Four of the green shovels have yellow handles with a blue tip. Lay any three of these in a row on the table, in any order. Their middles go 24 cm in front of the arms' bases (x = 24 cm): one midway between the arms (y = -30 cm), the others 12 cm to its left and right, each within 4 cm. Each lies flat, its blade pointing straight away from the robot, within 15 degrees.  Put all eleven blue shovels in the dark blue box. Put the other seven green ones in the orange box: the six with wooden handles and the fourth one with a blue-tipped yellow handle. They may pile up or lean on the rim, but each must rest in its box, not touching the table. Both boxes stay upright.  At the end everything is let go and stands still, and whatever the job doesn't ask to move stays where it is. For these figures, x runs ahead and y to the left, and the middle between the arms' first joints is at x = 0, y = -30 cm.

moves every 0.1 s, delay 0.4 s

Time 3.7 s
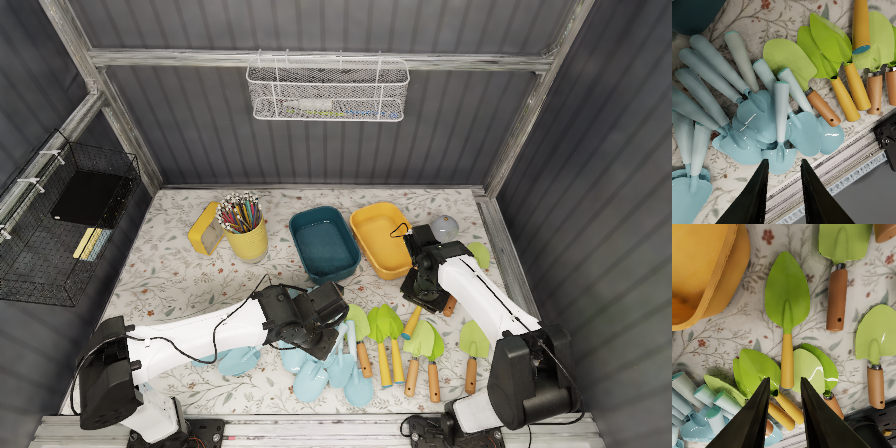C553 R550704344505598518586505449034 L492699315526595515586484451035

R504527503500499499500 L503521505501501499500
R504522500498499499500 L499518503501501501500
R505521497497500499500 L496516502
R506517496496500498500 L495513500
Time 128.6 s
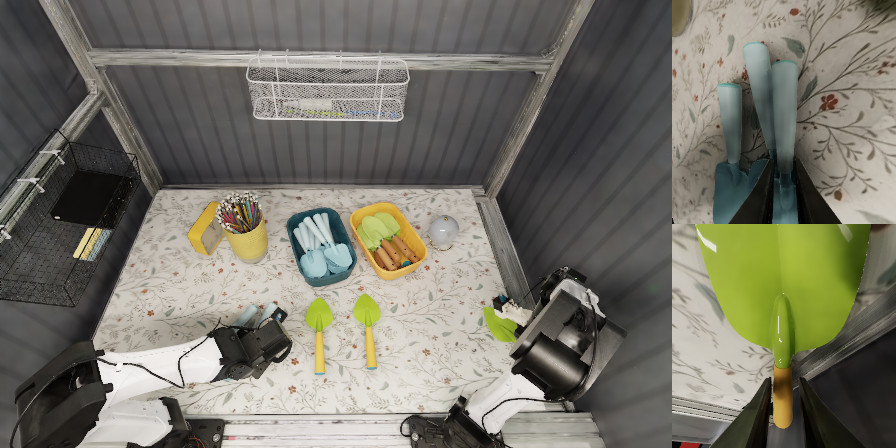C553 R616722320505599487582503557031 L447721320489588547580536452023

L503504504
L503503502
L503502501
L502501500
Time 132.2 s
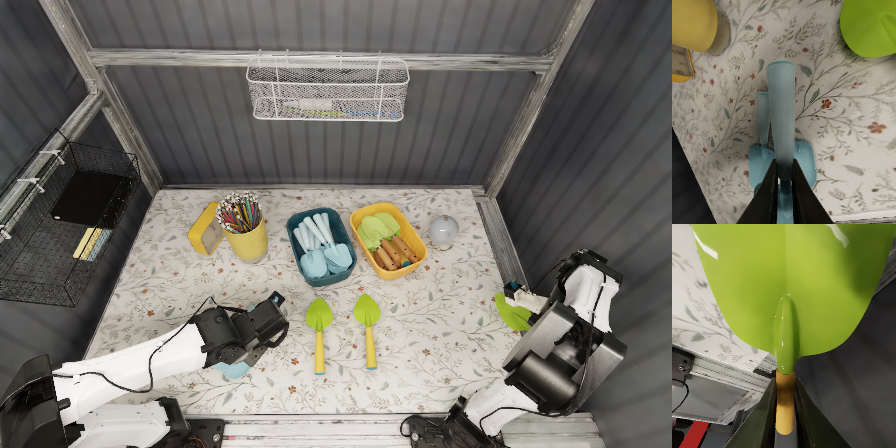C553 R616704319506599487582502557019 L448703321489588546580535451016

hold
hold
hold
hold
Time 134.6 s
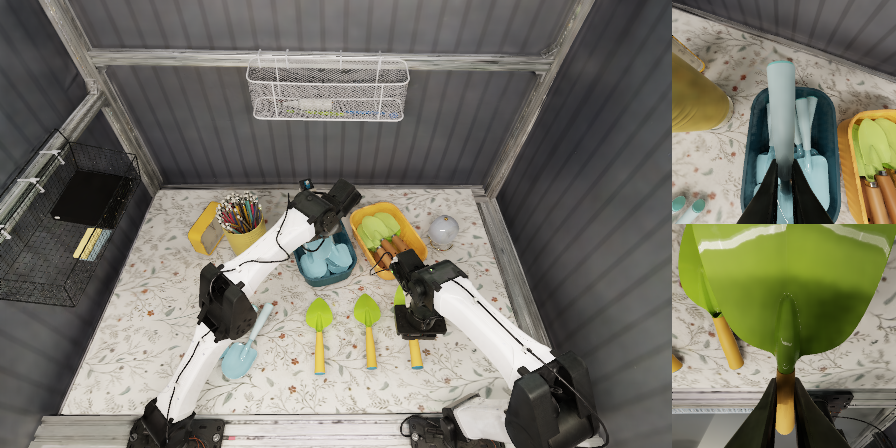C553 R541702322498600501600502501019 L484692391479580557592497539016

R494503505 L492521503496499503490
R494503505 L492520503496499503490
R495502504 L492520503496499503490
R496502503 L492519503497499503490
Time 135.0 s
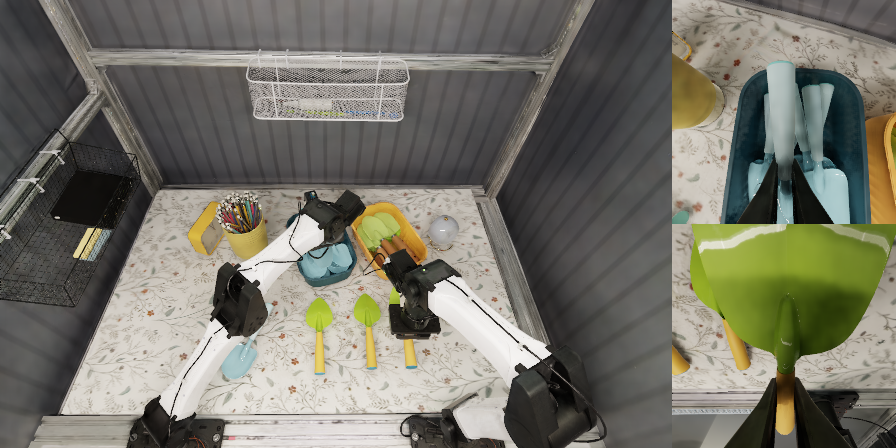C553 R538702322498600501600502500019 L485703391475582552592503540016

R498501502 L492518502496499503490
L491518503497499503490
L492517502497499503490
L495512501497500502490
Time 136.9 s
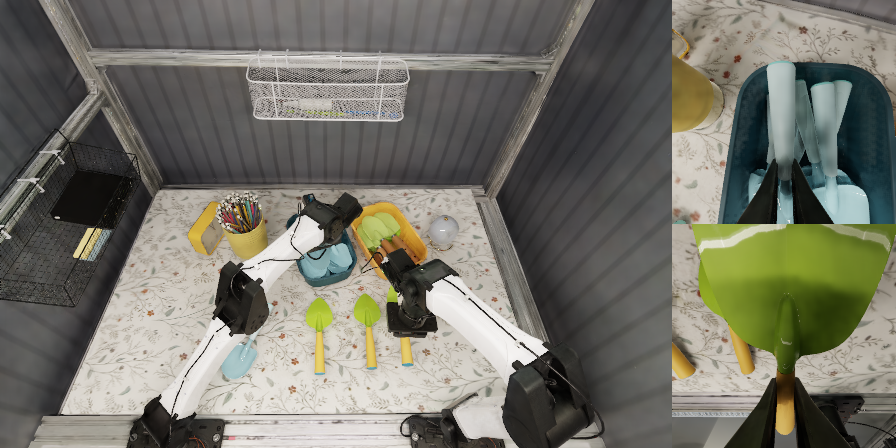C553 R537703323497600503600503499019 L482708393472583549591506541016

hold
L502485500502501497500
L504472501504502495500
L506445498507506491500
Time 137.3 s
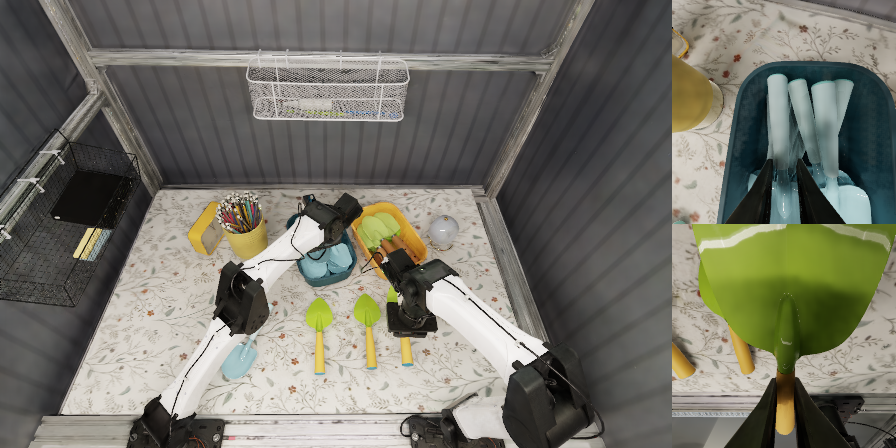C553 R537703323497600503600503499019 L482708393472583549591507541026

L506418495509511488500
L497417477504517490500
L489429461498522493500
L480467444490526499500
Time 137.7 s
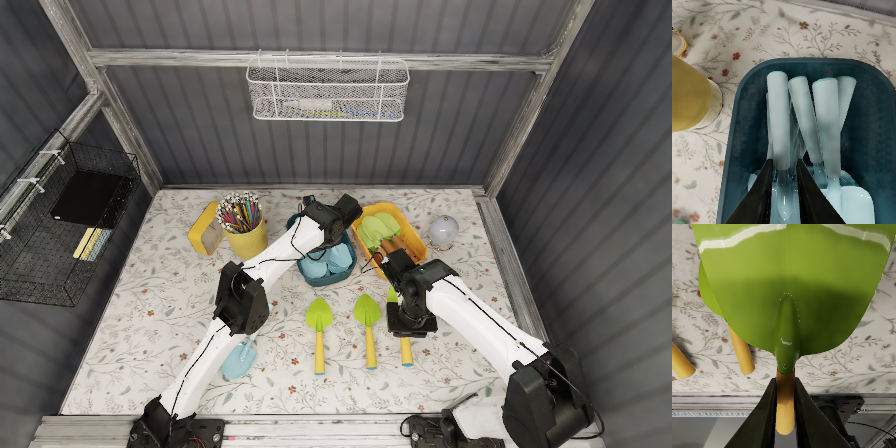C553 R537703323497600503600503499019 L482709392472583548591507540026

L477496440485528501500
L475515438484529501500
L475517439486528499500
L474512439490528495500
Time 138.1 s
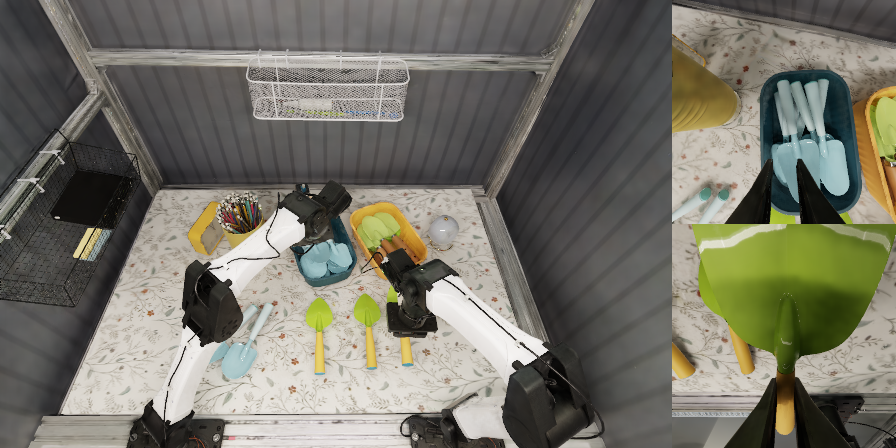C553 R537703323497600503600503499019 L479689382484585550597502526026

L475507441493528491500
L474508440496527489500
L473511440497526489500
L476511447498521491500
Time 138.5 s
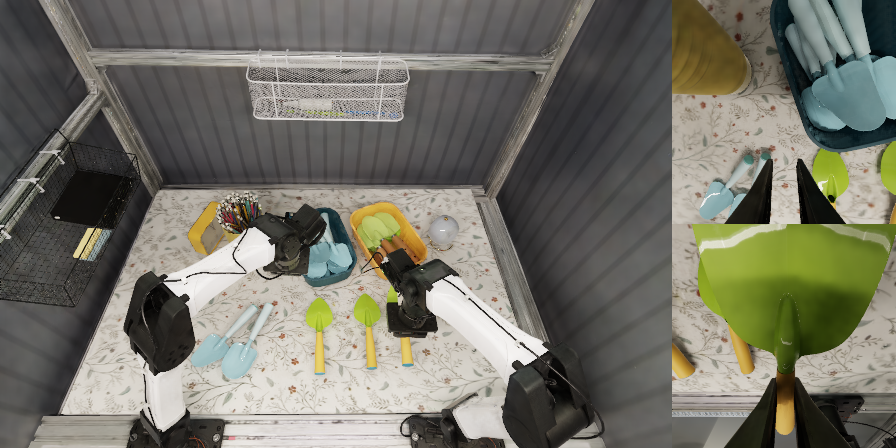C553 R537703323497600503600503499019 L466697359490594533599511498026

L480509456499516492500
L487505471501509494500
L489504480501504496500
L496500491502501496500
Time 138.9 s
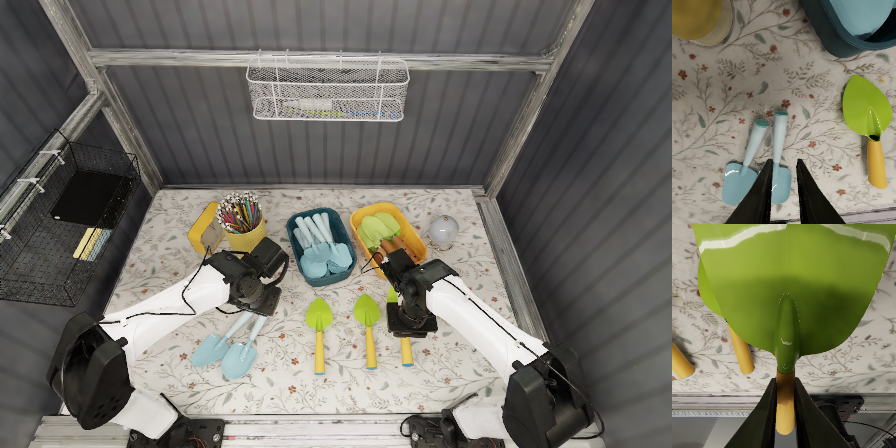C553 R537703323497600503600503499019 L452702336502597523596505474026

L500498498502500496500
L502496502502500496500
L503495503502500496500
L503496502502500496500
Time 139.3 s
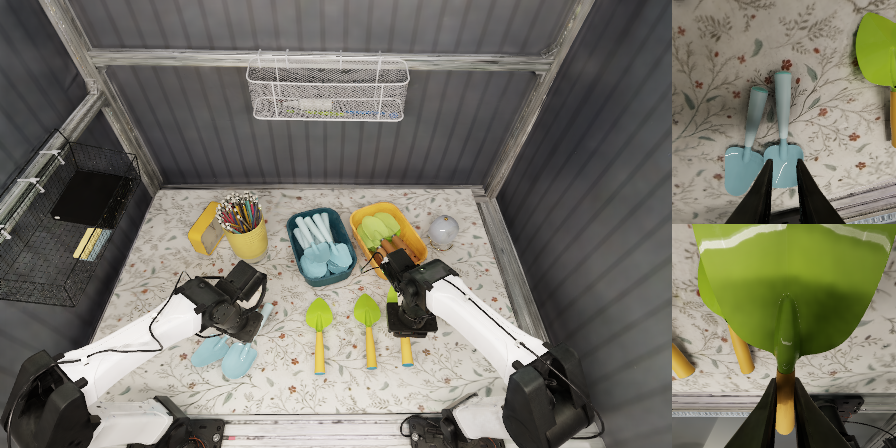C553 R537703323497600503600503499019 L445706325506598521594502465026

L503496502502500497500
L502496501502500497500
L501497501
hold
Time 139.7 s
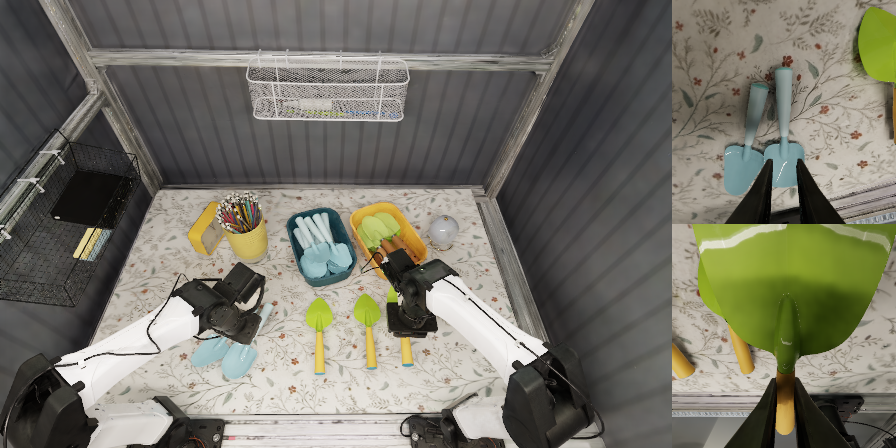C553 R537703323497600503600503499019 L445706325506598521594501465026

hold
hold
hold
L505508510503501499507
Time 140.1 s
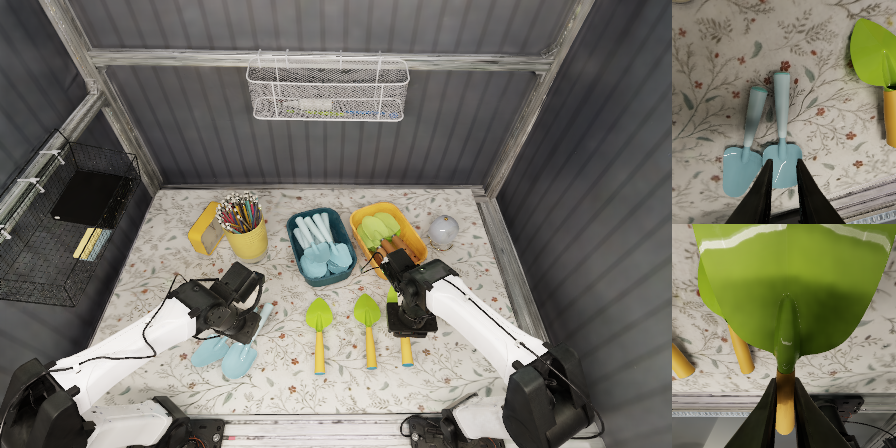C553 R537703323497600503600503499019 L446705325509597523594499465026

L510515521505502497507
L510527525505501497505
L509536526503501498500
L506534519502500499500
L505529514501500500500
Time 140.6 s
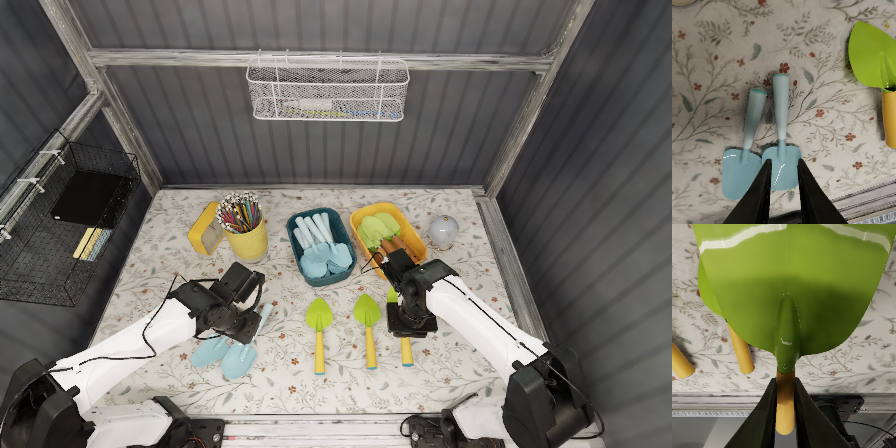C553 R537703323497600503600503499019 L446706326510597524594499465030

L504520510
L503517507500500500500
L500514503
L499512500498500502500
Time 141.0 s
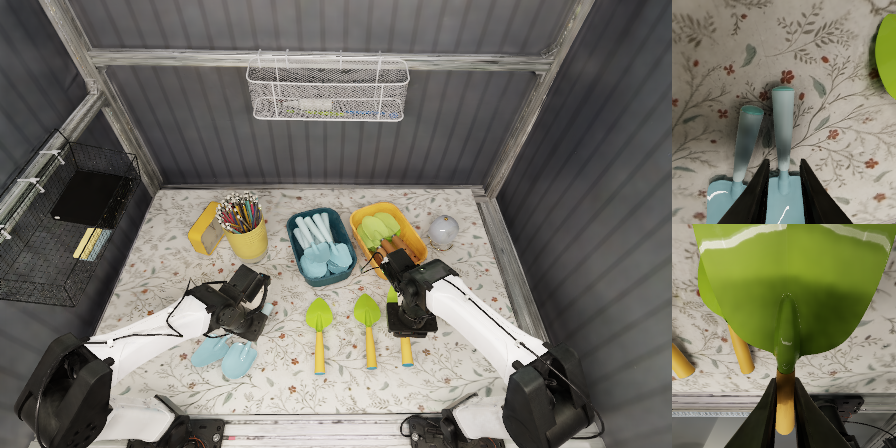C553 R537703323497600503600503499019 L447717331510597524594499465033

L499509499
L500506500
L500504500
L500503500
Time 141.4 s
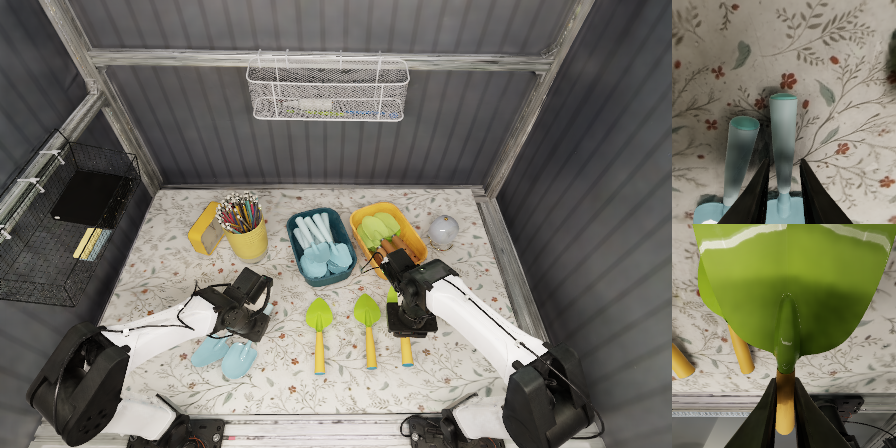C553 R537703323497600503600503499019 L447721332510597524594499465033

L500503500
L500503500
L500503500
hold
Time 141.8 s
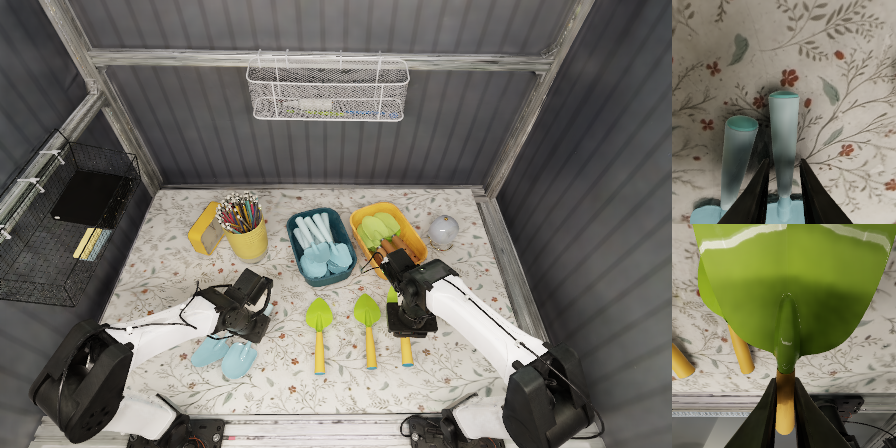C553 R537703323497600503600503499019 L447722332510597523594499465033

hold
L501499501
hold
hold
hold
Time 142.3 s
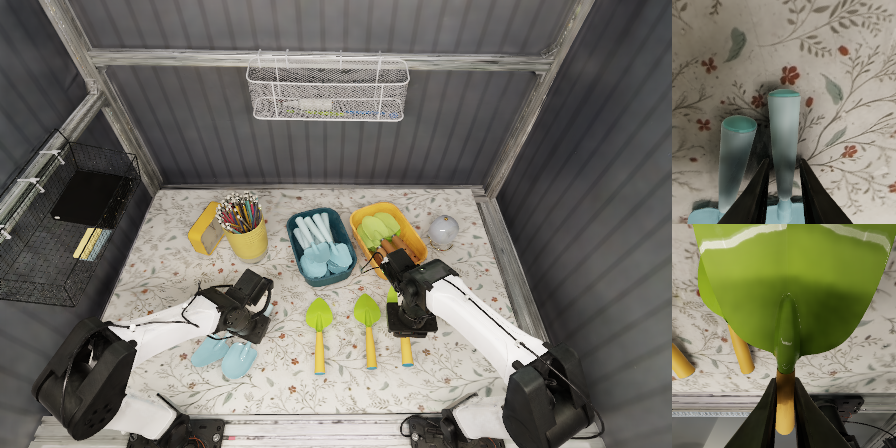C553 R537703323497600503600503499019 L447723332509597522594499465033

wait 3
L501499501500500499467
L501499501500500499467
L501499501500500499482
L501499501500500500482
L501499501500500500482
hold
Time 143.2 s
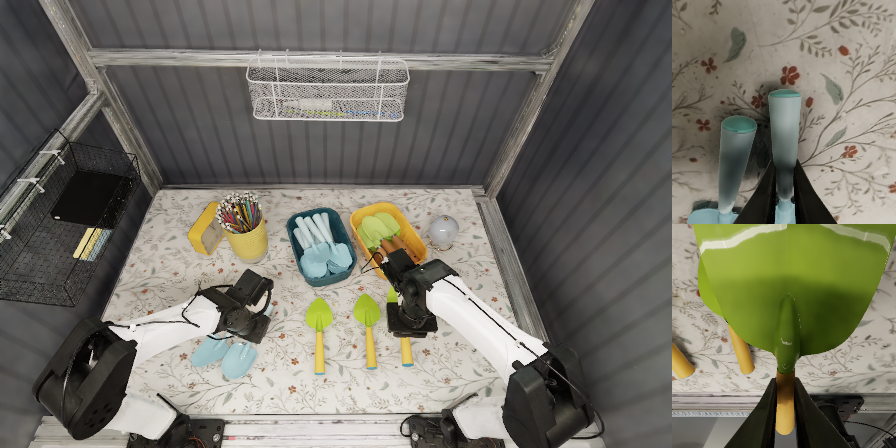C553 R537703323497600503600503499019 L447723332509597522594499465019

hold
L497493496499499501490
L493487491497498502490
L493471492499495501490
L494455494502492499490
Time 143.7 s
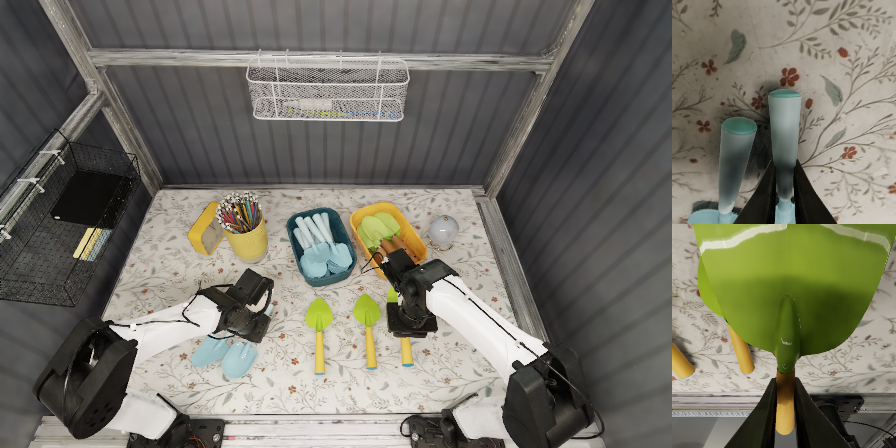C553 R537703323497600503600503499019 L447723332509597522594499465019

L505443513507485495490
L512439528510478493490
L522452545509475492490
L528467553507474493490
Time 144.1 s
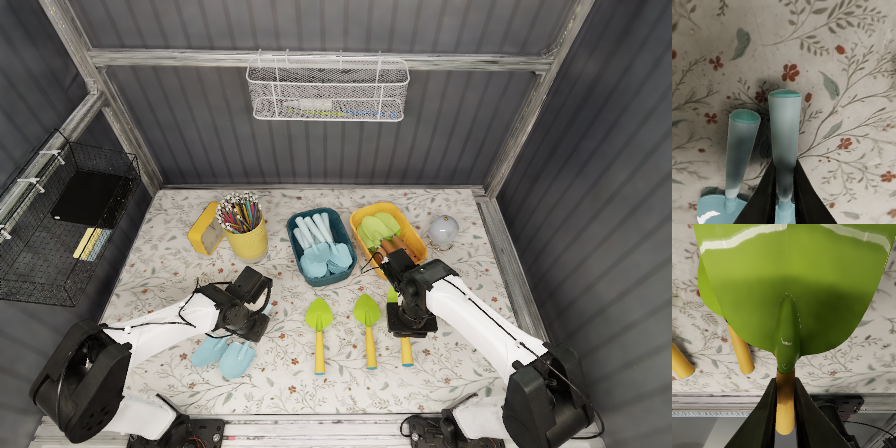C553 R537703323497600503600503499019 L447719331508597521594499466019

L530482556504474494490
L530485556503474494490
L530481556505474493490
L530478557506473492490
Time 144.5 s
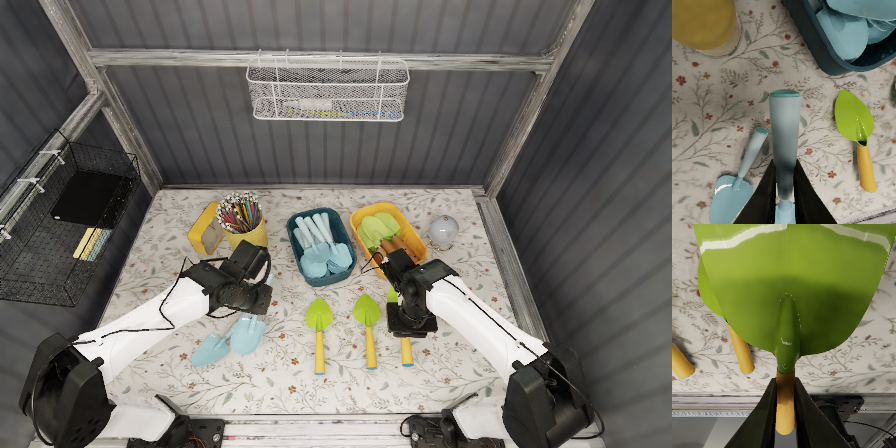C553 R537703323497600503600503499019 L454699343513593535598493482019

L529479556506473492490
L529482556505473491490
L528484555505474490490
L528486553506475490490
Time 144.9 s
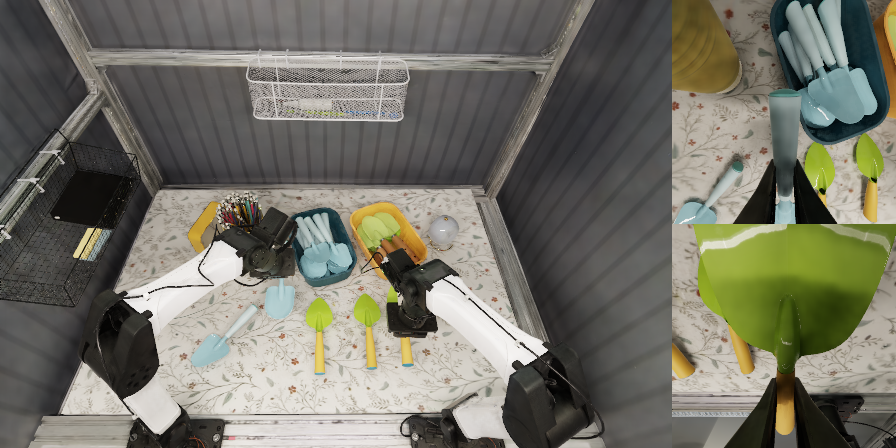C553 R537703323497600503600503499019 L466694363511590541599485505019

L527500550505477491490
L527514547504479492490
L518535532499485497490
L510550517495490502490
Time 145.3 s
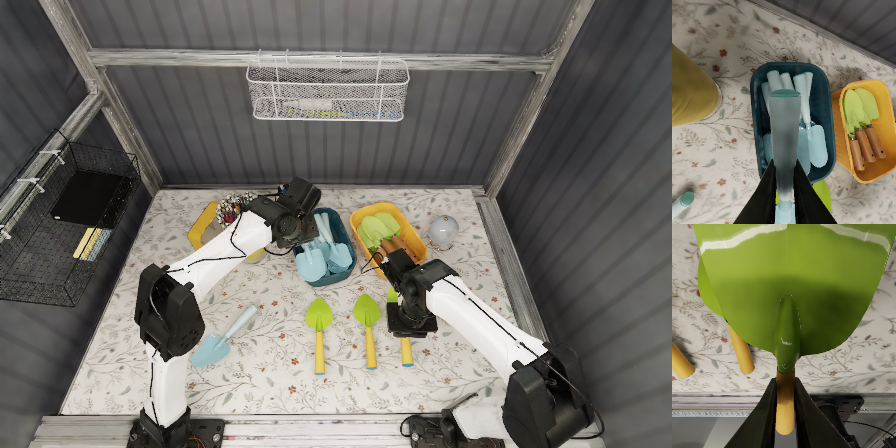C553 R537703323497600503600503499019 L479687384511586550593473526019

L501547504493495505490
L500535501495497505490
L500519501498498503490
L500511501
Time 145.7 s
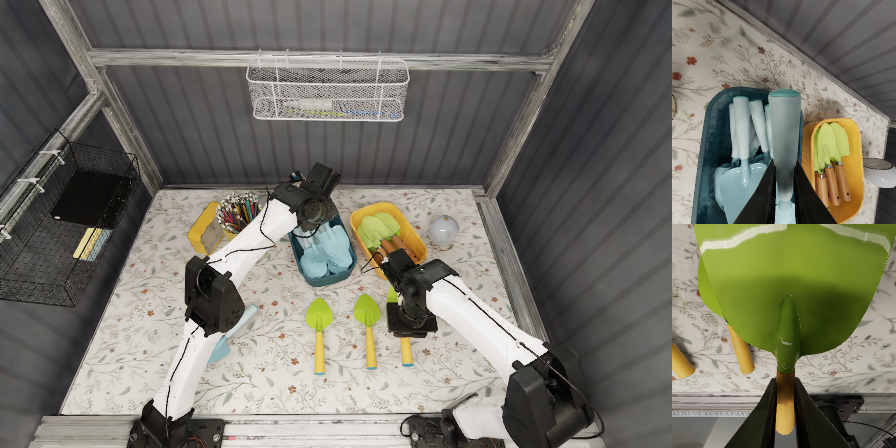C553 R537703323497600503600503499019 L489691400510582556585464539019

L500507501
L500507501
L500506500
L499506500
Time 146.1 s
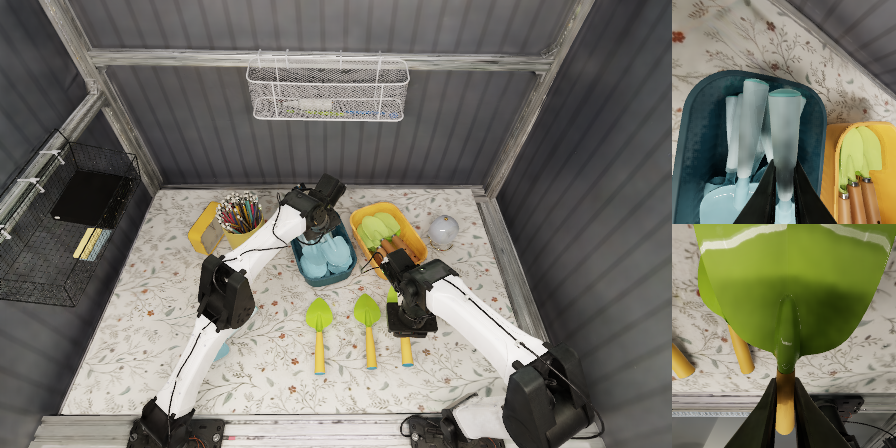C553 R537703323497600503600503499019 L489703400506586550585470542019

L499506500
L499505500
hold
hold
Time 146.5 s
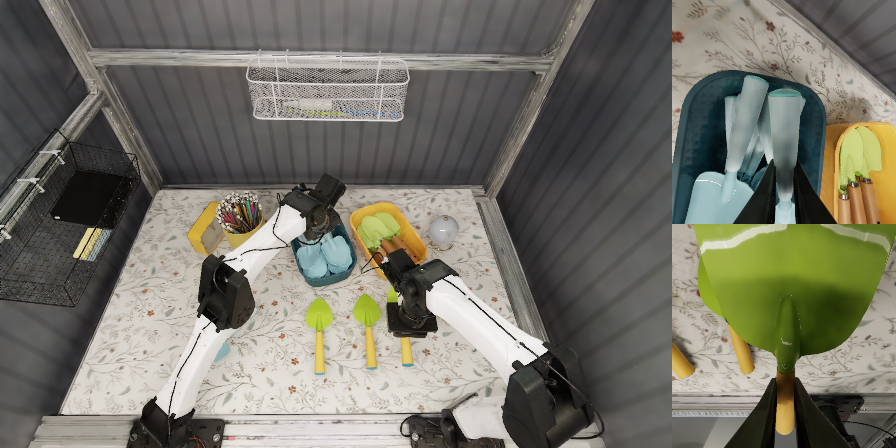C553 R537703323497600503600503499019 L489703400506586550585469542019

hold
hold
hold
L500500499499500501514
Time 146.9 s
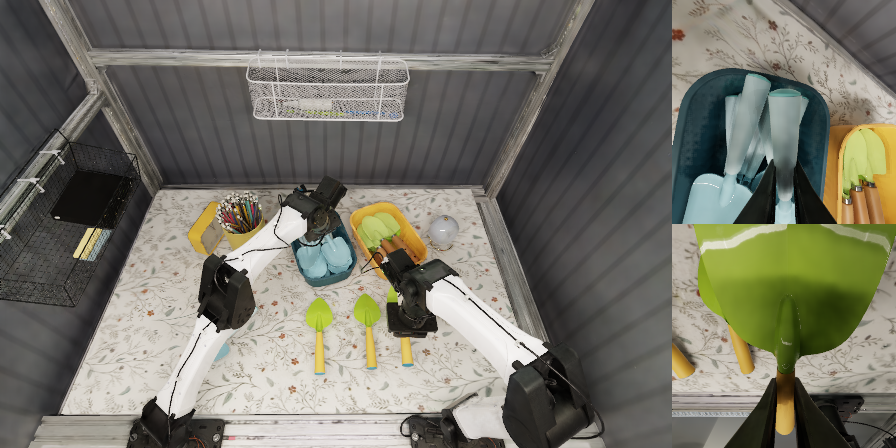C553 R537703323497600503600503499019 L489704400505586551585470543019

L500500499499500501511
L500500500499500501509
hold
L500502499
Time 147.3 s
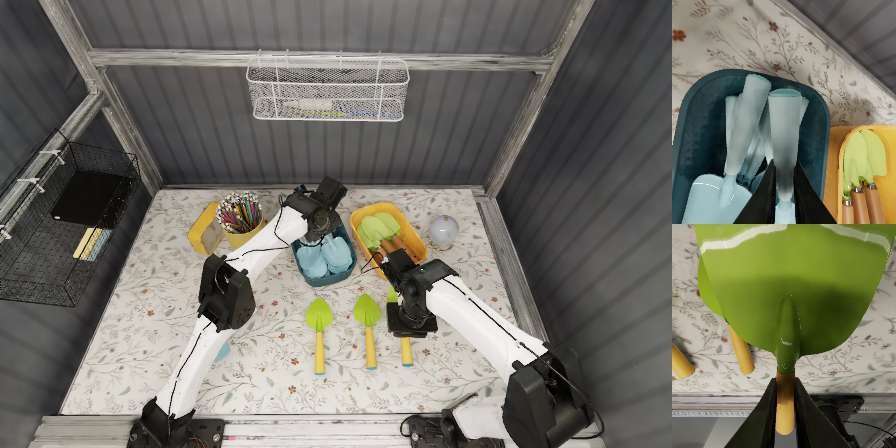C553 R537703323497600503600503499019 L489704400504586551585470544019

L499502498
L499488497501503500500
L498475497503505499500
L491454489505514501500
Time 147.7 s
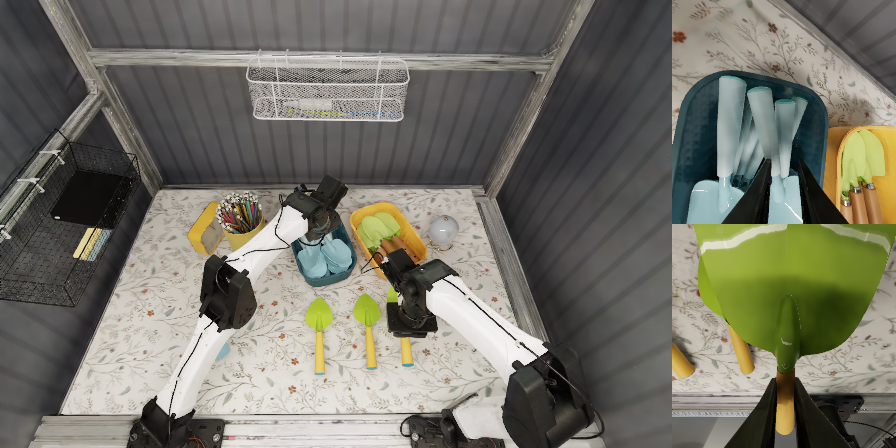C553 R537703323497600503600503499019 L489704401504586551585470544029

L484431482507522503500
L472432467504531506500
L466446456500537509500
L456478447494538512500
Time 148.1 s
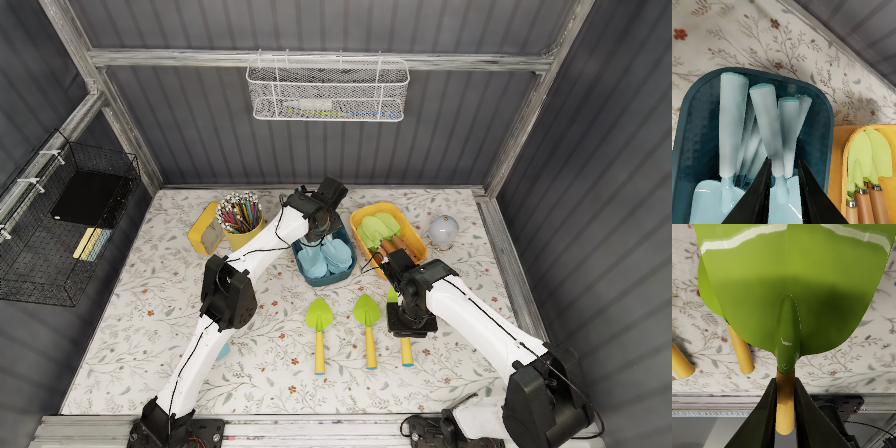C553 R537703323497600503600503499019 L488705399503587549586473543029

L455500446491539513500
L457511444491538511500
L459509444493537508500
L460504444497536504500
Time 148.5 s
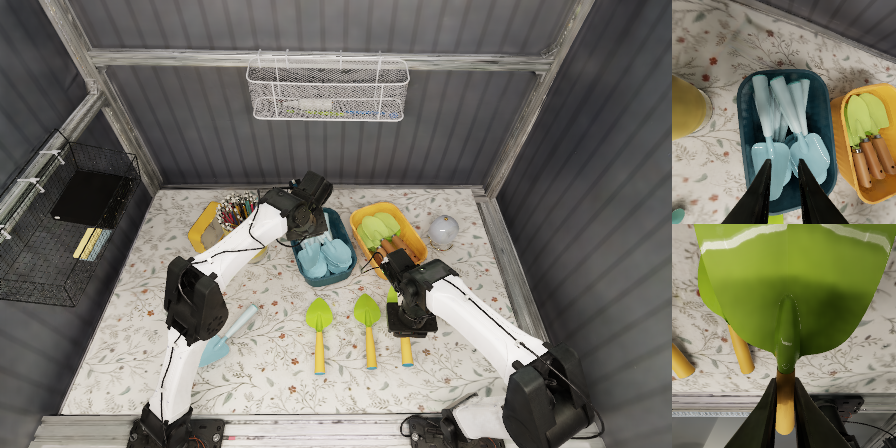C553 R537703323497600503600503499019 L479691387507588547597482519029

L461500446499535501500
L461502446500534500500
L461505445500534499500
L460509442500533498500
